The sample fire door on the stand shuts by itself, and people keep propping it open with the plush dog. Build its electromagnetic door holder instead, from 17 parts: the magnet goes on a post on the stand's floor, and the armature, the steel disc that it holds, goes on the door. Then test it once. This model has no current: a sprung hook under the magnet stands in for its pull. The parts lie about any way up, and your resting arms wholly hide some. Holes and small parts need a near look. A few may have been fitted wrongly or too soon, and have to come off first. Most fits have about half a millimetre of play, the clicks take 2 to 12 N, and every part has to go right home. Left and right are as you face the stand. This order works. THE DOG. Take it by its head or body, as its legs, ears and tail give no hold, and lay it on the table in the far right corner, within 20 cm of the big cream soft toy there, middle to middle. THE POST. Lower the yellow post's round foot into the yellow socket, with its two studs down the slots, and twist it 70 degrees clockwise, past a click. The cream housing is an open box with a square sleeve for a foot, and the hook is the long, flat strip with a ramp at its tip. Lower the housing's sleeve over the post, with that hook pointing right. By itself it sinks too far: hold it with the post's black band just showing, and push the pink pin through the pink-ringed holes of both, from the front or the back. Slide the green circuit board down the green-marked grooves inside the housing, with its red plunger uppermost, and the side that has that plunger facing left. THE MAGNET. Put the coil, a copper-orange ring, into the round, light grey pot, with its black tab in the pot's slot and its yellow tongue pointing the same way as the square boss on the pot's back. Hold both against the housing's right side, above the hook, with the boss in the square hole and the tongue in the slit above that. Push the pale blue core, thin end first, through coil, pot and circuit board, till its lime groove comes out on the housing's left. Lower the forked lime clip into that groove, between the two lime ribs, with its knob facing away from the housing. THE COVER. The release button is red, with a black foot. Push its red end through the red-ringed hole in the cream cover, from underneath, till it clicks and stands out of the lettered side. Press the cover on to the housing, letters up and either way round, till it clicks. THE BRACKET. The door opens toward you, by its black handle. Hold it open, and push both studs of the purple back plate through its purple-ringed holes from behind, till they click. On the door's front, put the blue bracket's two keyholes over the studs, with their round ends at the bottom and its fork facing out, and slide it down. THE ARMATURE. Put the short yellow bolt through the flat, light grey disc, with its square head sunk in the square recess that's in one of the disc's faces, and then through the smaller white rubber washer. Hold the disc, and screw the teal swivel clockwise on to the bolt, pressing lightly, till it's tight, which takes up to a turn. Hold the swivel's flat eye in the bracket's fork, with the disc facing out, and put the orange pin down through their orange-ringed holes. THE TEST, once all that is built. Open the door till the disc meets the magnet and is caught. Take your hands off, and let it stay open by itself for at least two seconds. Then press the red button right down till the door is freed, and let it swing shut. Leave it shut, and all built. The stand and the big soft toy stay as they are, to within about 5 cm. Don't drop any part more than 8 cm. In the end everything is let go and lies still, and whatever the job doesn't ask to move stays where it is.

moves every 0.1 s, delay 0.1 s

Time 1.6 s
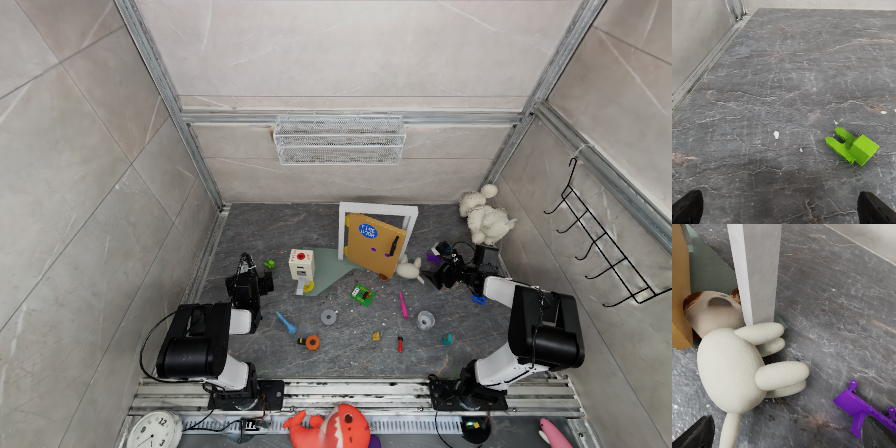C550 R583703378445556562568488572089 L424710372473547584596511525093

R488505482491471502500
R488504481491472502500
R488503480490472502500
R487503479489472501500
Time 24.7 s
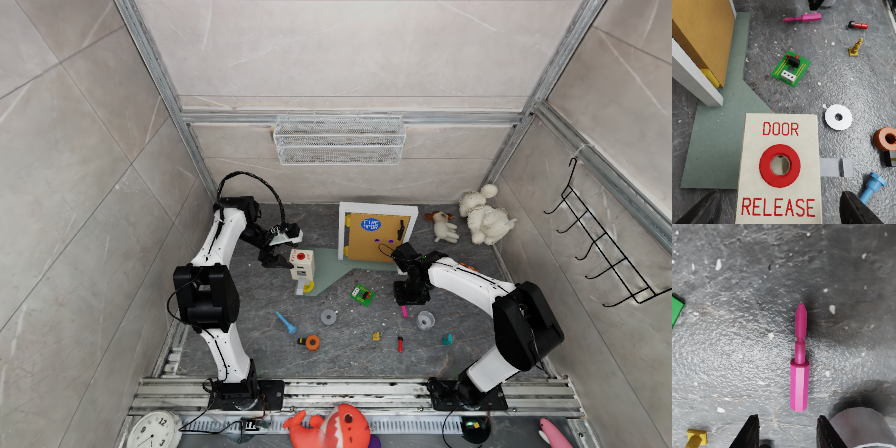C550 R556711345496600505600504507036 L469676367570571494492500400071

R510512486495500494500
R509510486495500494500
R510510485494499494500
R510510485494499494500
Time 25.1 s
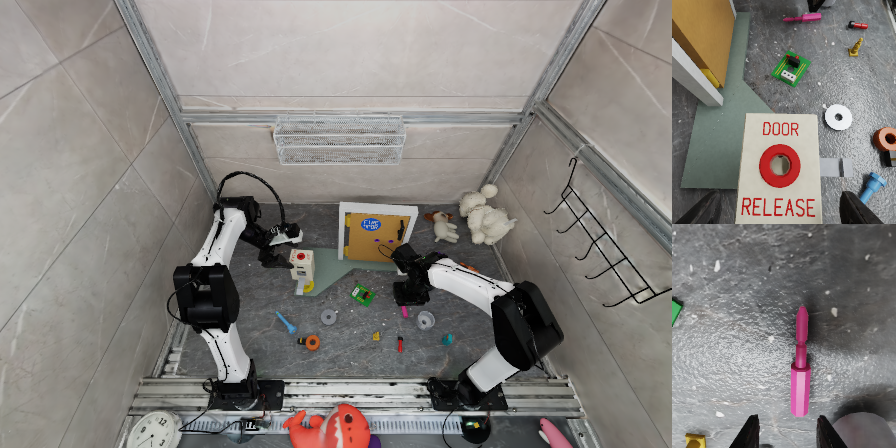C550 R556712346496600505600504507036 L469676367570571494492500400071

R511510485494499494500
R510508486495500495500
R508505490496500496500
R504502494498500497500
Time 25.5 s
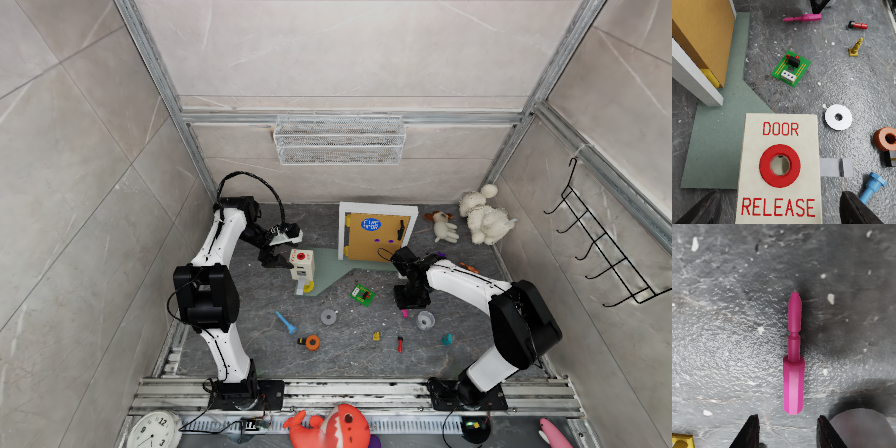C550 R557714343499600502600501507036 L469676367570571494492500400071

R502500498
hold
hold
hold
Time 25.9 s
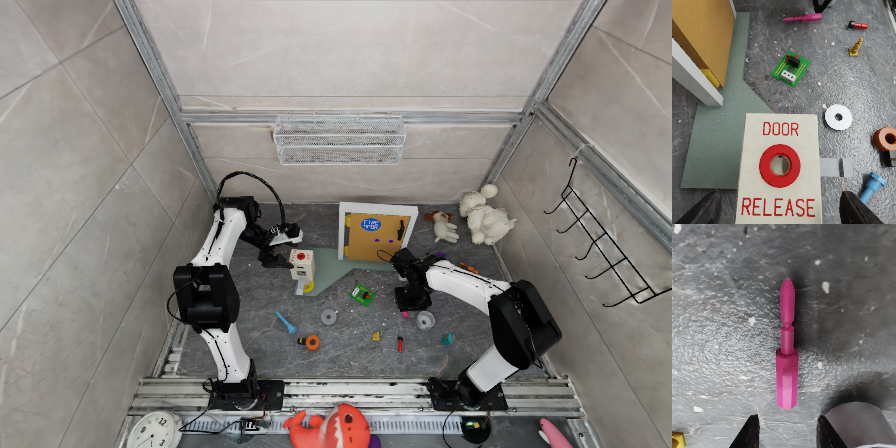C550 R558714342501600500600499507036 L469676367570571494492500400071

hold
R500502503
R501505506501500502500
R501509506
R501512506502499502500
R501514505
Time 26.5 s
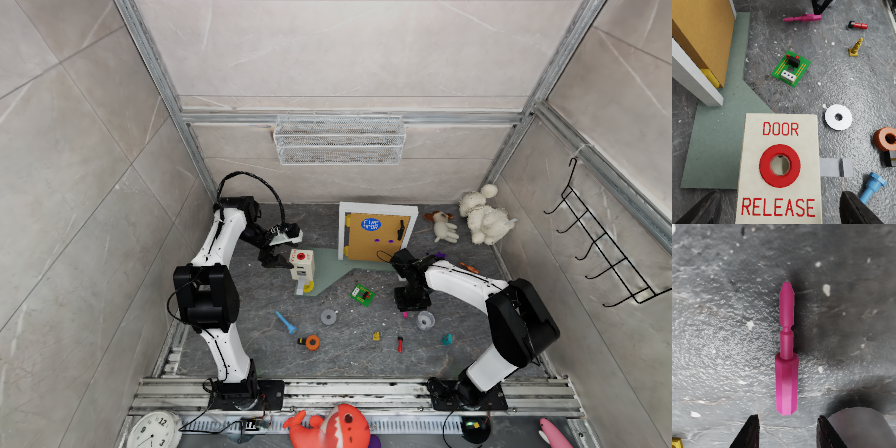C550 R558716342501600500600499507036 L469676367570571494492500400071

R500514505502499502500
R499509505502499502500
R498507504
R498507503
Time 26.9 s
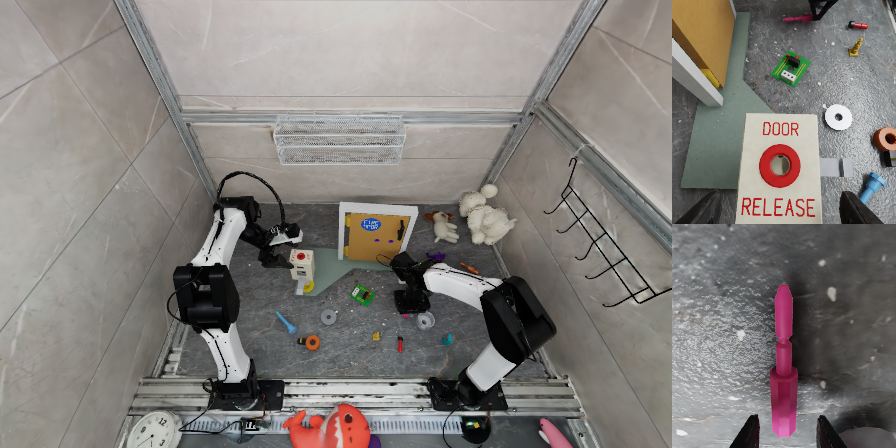C550 R559720342501600500600499508036 L469676367570571494492500400071

R498509501500500502500
R498508501
R498507501
R498507501
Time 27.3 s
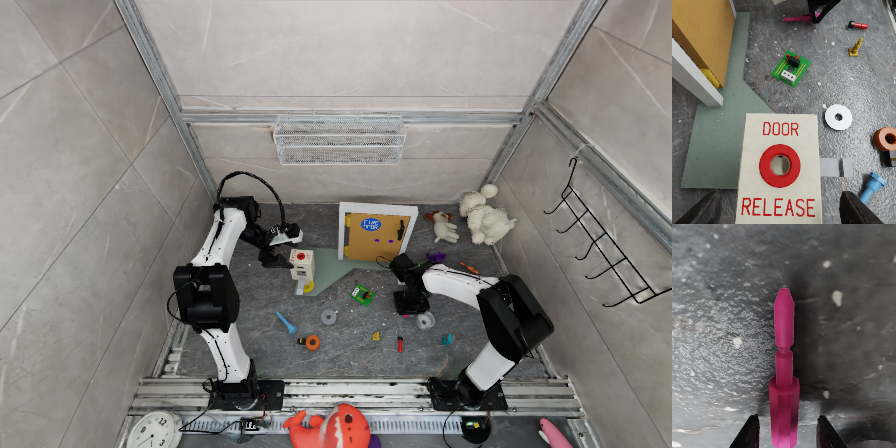C550 R559722342502600500600498508036 L469676367570571494492500400071

R498506500
R498504501
R498502502
R498501501
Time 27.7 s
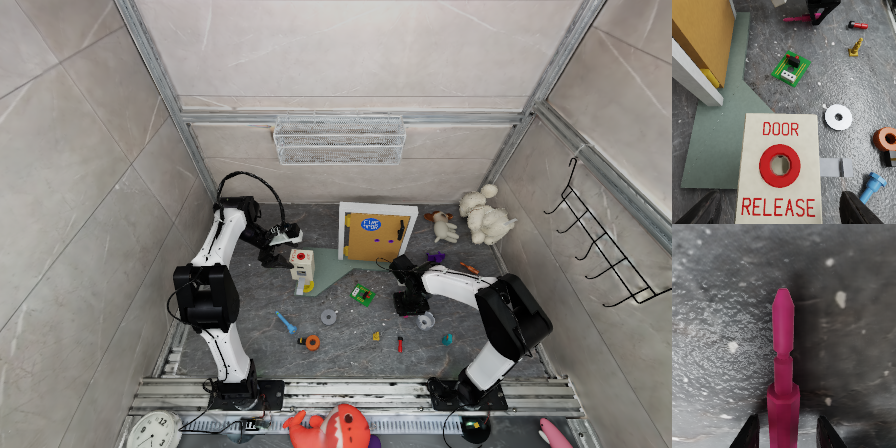C550 R559723342501600500600499508036 L469676367570571494492500400071

R498501501
R498501501
R498501501
hold
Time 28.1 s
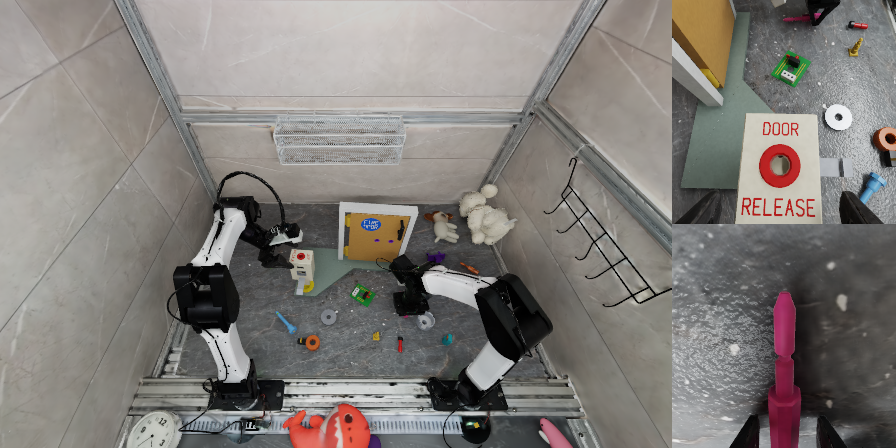C550 R559723342501600501600499508036 L469676367570571494492500400071

R499501500500500500465
R500500500499500500465
R500500500499500500485
R500500500499500500487
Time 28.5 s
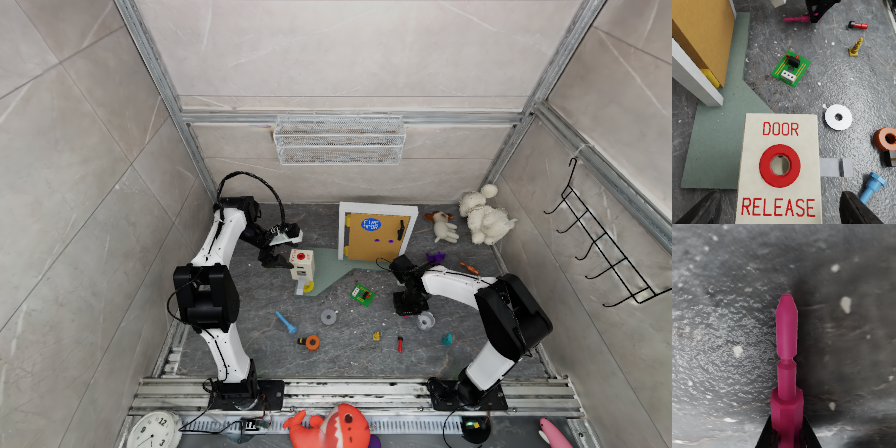C550 R558723342500600501600500508014 L469676367570571494492500400071

R500500500500500500487
R500500500500500500487
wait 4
R501489498499501499490
R502478497498502499490
R493469492499505499490
R484464490501509500490
R473467485503510502490
